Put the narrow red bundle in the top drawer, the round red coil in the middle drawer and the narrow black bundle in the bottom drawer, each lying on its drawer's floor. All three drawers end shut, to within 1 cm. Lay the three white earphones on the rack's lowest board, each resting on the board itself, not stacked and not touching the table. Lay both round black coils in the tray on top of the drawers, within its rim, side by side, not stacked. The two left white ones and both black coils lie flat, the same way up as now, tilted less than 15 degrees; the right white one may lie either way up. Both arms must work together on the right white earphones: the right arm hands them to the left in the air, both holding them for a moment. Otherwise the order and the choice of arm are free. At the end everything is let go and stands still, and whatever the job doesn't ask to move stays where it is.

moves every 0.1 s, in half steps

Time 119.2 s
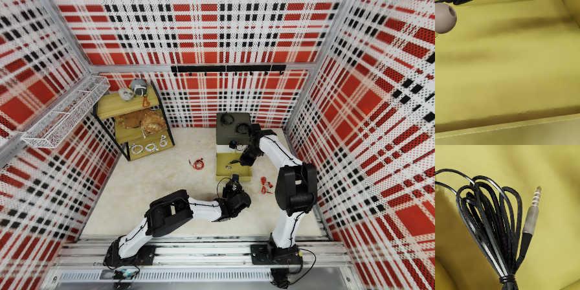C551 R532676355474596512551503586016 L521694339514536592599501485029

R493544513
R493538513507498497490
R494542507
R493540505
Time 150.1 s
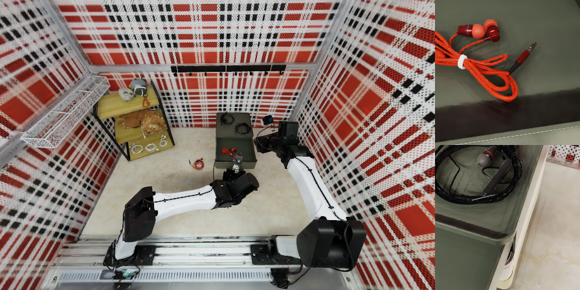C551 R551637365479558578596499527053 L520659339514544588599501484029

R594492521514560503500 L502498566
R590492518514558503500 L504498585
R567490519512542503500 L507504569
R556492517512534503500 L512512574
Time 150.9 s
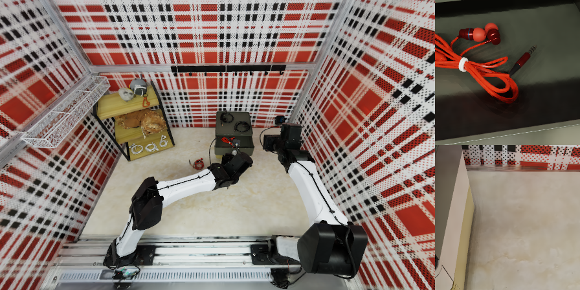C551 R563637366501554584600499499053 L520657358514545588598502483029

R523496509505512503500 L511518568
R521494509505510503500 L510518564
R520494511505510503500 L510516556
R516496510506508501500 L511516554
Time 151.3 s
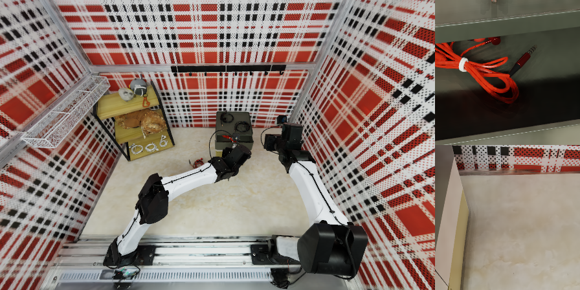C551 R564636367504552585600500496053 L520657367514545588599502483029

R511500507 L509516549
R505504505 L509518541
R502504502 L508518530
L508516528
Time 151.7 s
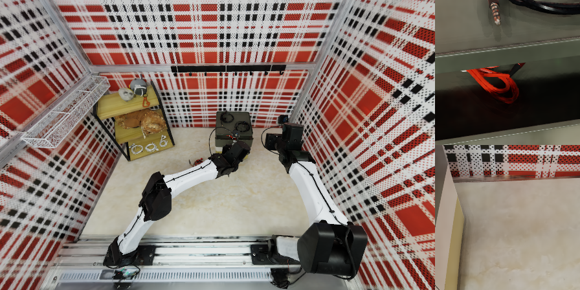C551 R565635367505551586600500494053 L520657371514545588598502483029

R500504502 L508516530
R500504502 L509516535
R500504502 L509518535
R500504502 L507518532
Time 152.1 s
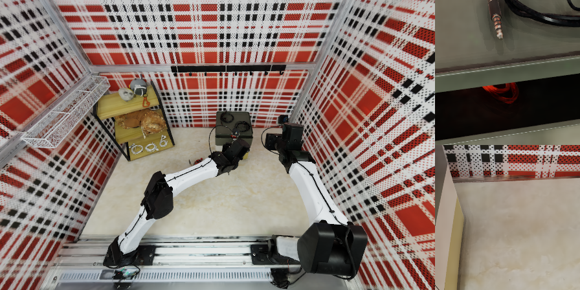C551 R566635367505551586600500494053 L520657374514546588599502483029

R500504502 L508518526
R500504500 L508518520
L506516518
L507516516
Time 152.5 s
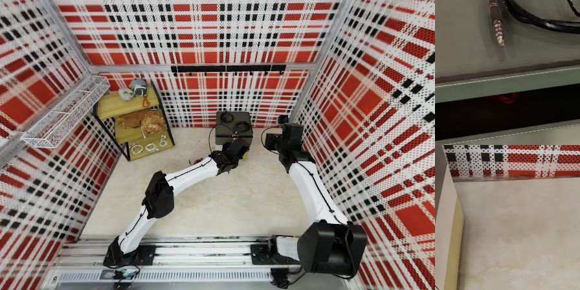C551 R566636367505551586600500494053 L520657374514546588599502483029

L507516516
L507516516
L507516514
L506514508
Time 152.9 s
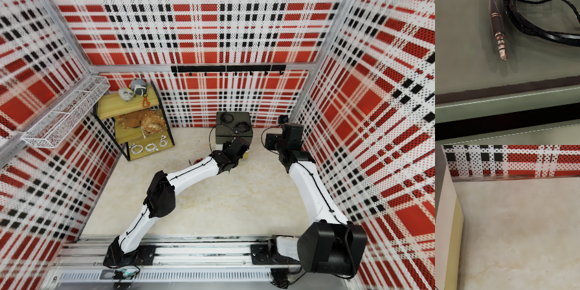C551 R566636367505551586600500494053 L521658376514545588599502483029

L505512503
L504510499
L502508498
L503508497
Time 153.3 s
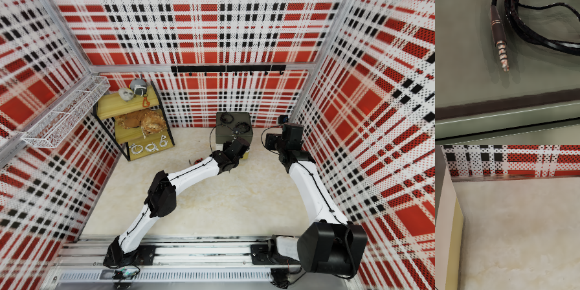C551 R566636367505551586600500494053 L521658377513544589599503484029

L503508497
L503508497
L503506497
L503506497
L503506497
L503504497
L502504498
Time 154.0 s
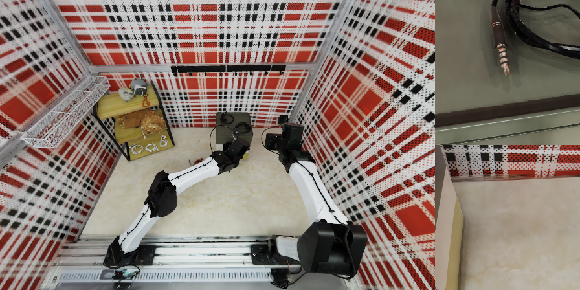C551 R566636367505551586600500494053 L521659377513544589599503484029

L502502498
hold
hold
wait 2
L500498500500500498536
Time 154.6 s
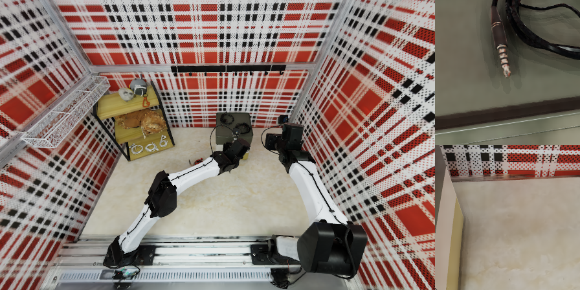C551 R566636367505551586600500494053 L521659377513545589599502484031

L500498500500500498536
L502500498500500500529
hold
L500500500499504504500
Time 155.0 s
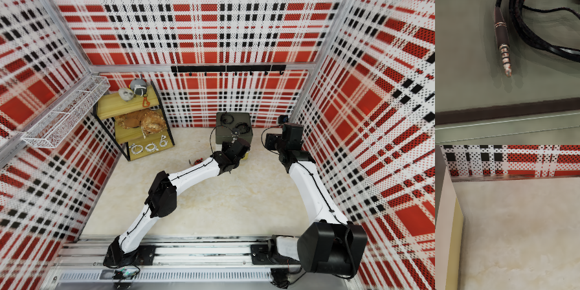C551 R566636367505551586600500494053 L521659377513544589599500486063

L500500500499504506500
hold
hold
hold
hold
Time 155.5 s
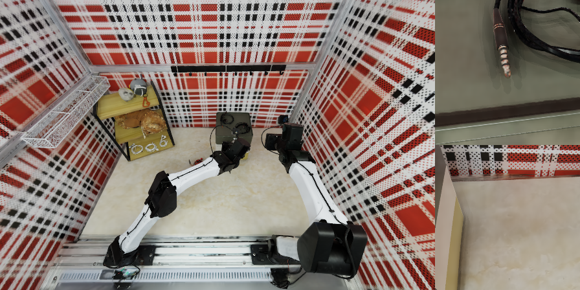C551 R566636367505551586600500494053 L521659377512544589599501485063

L498502481
L496504462
L486504435500502500477
L481486412503500497477
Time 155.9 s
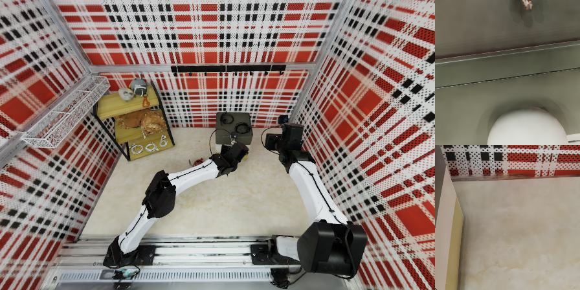C551 R566636367505551586600500494053 L517665373510548587599507485047

L490460424507500489488
L486446427510500484500
L468454431508498483500
L449474427505496489500
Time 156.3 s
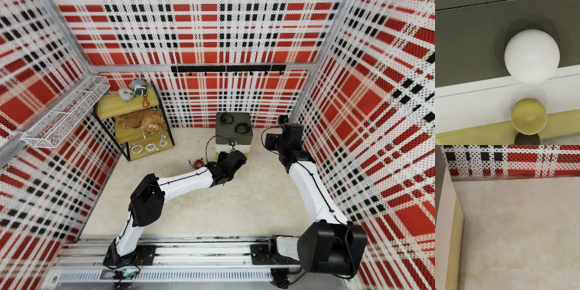C551 R566636367505551586600500494053 L513662361512547588598506483041

R488506499496496499533 L445476426505496489500
R476512497494494501533 L447476425505498489500
R466518495492492500517 L450478421505498489500
R447526490490488500500 L450478421505498489500
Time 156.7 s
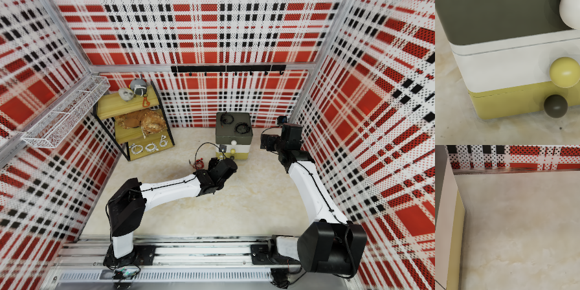C551 R564638367504554584600500496085 L503661351511547588599506484041

R427534488485482501500 L446482422505498489500
R420542484484480500500 L443486424504498491500
R420544484482480500500 L441488423504498491500
R418548482482482500500 L441490423504498491500
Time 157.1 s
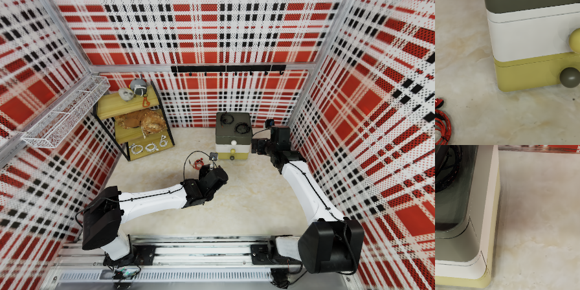C551 R552643365495560580600500507085 L494660340512545588599505484041

R418548482482482498500 L439492423502496492500
R417548479480482498500 L442494430502496492500
R420546482480482498500 L445498434501496494500
R420546482480484498500 L443506436
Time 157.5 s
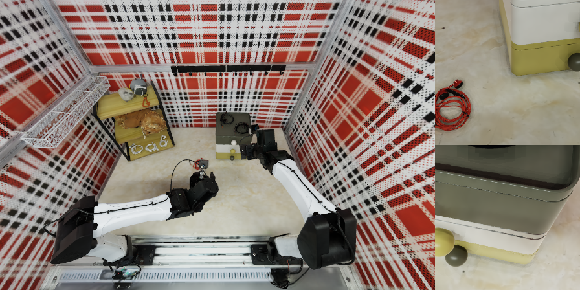C551 R538652362487568572598499519085 L486657331514543589599502484041

R420540484482484498500 L451510444
R419534488484484498500 L459512454
R418528490486484499500 L466512462
R419522496488486497500 L472516471
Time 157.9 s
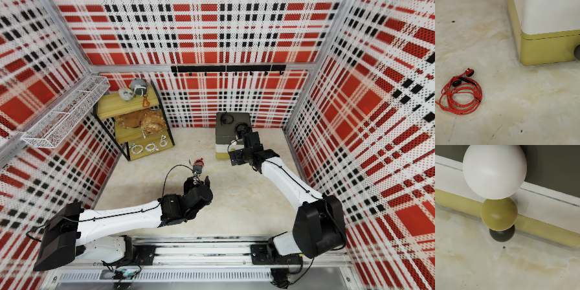C551 R526661359481576562595499530085 L481657326514543589599501484041

R417522496488484497500 L479514477
R416522498486484497500 L484514482
R416526498486484497500 L485514484
R416526498486484497500 L485512484
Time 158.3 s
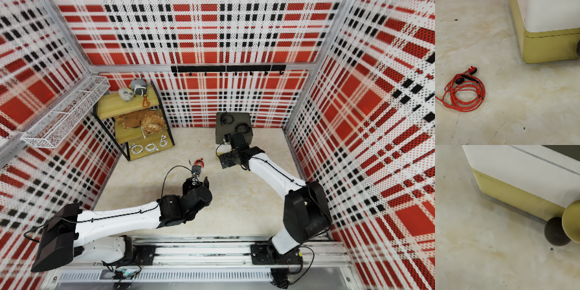C551 R513667358478582553591499541085 L481657325513543589599501485041

R415528495484484496500 L487512483
R414528499485484495500 L489510487
R414530501485482495500 L494504492
R416532500485482495500 L495504497
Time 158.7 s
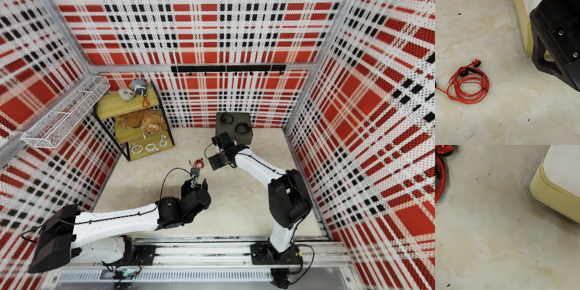C551 R500674359476586544587498549085 L479658323513544589599502485041

R416536500483482492500
R416536502483480492500
R416536500483478492500
R442524493487482493500
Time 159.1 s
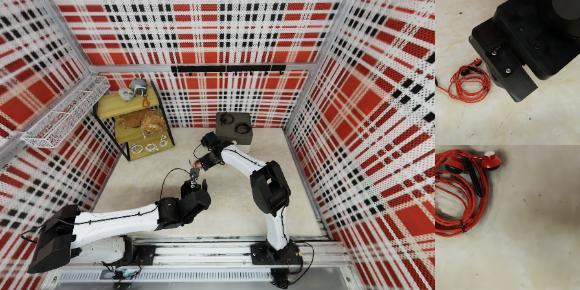C551 R488681361477590536582499557085 L479659323512544589599502485041

R450520493489484493500
R456516494489486493500
R452516502491486496500
R456520496491486496500
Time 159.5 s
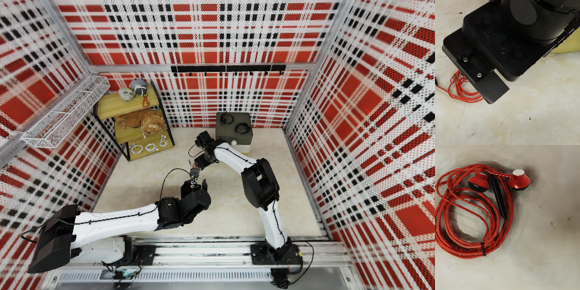C551 R482684363477592532579499561085 L479659323512544589599502485041

R463518490489488493500
R470512489491490496500
R472506490493490496500
R476506488493492496500
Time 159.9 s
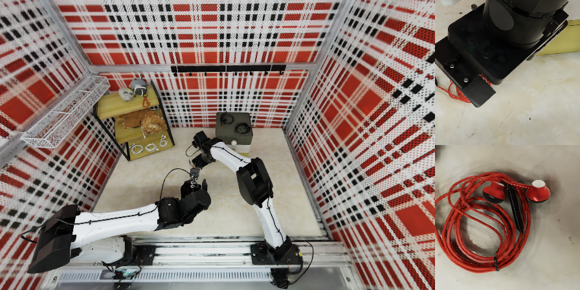C551 R479686363478593528577499564085 L479659323512544589599502485041

R474508490495492497500
R472510490495492497500
R472512488493490496500
R476508488494492499500
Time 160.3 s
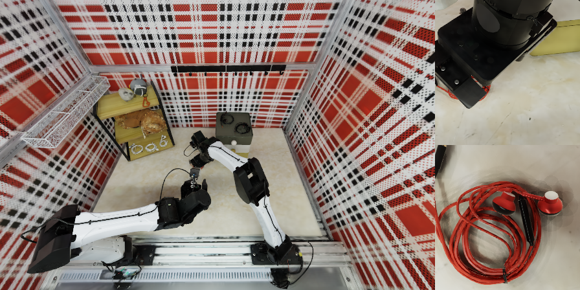C551 R477687364479594527576498565085 L479659323512544589599502485041

R482504488496494499500
R487502487496496499500
R487500487496496499500
R487500487496496499500
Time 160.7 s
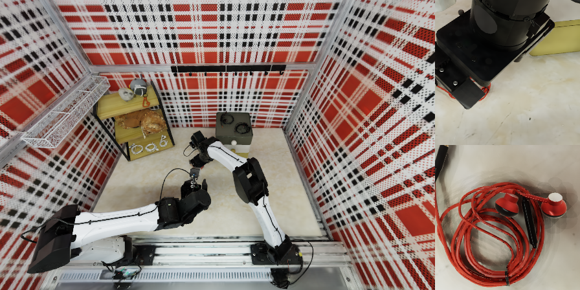C551 R476688364479594526575499566085 L479659323512544589599502485041

R486500489
R488500491
R492502492
R499502496
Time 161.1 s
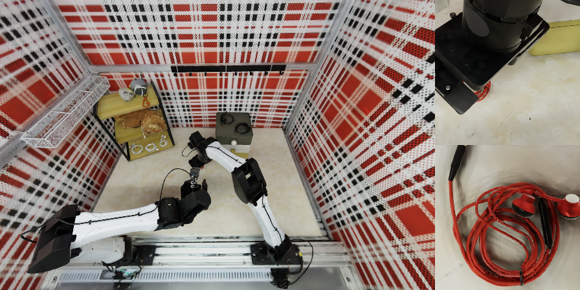C551 R475688362479595524574499567085 L479659323512544589599502485041

hold
hold
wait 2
R489514512502504500500
R481530522502508502500
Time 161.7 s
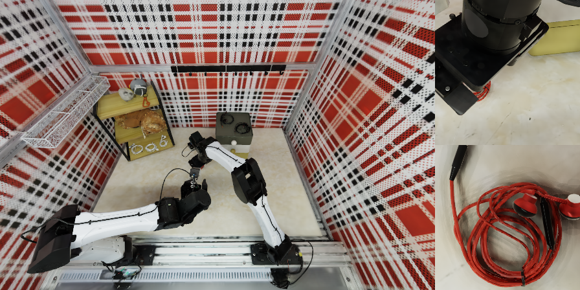C551 R474688363479595524574499567085 L479659323512544589599502485041

R483528521500508500500
R483534519500510500500
R484526517502510500500
R484522515503510503500
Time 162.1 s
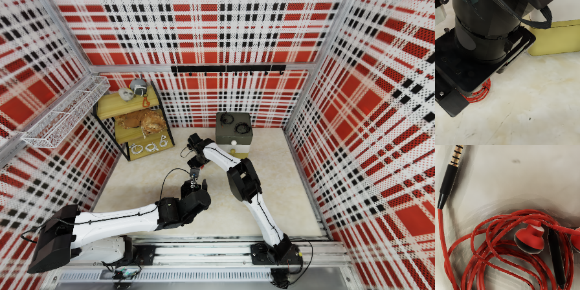C551 R472694365480595523575500566085 L479659323512544589599502485041

R489522514503510503500
R491520512503508503500
R493520511504508501500
R496516509504506501500
